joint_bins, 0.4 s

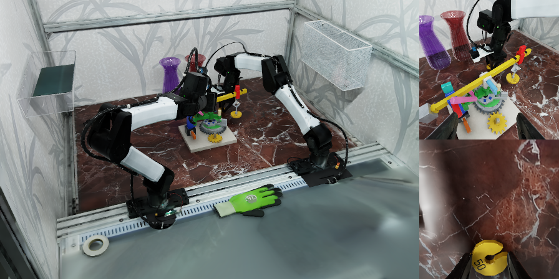R joints 18 150 136 -70 -13 -68, 488 -107 16, 2 26 -97, 100 -6 0, 38. L joints -57 54 40 -9 -24 -10, 232 64 238, 79 -49 -37, -53 -85 0, 63. Camera -805 397 861, 76 -26 -60, -32 -95 0

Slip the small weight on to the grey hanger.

128 129 129 127 128 128 0 128 128 128 128 128 128 171
